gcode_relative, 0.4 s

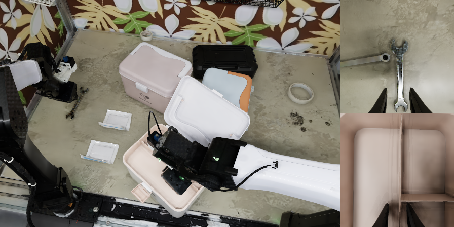R 112 12 120, 23 34 -91, 84 -54 1, 30. L 343 413 53, 34 -3 -94, -8 -100 0, 34. Camera -104 -12 755, 52 8 -85, 16 -99 0

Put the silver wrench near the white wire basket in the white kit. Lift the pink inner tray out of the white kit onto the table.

T1 G91 G1 X0.0 Y0.0 Z0.0 A0.0 B0.0 C0.0 S29.5
T2 G91 G1 X1.4 Y1.7 Z-18.9 A-0.2 B0.0 C0.3 S34.0
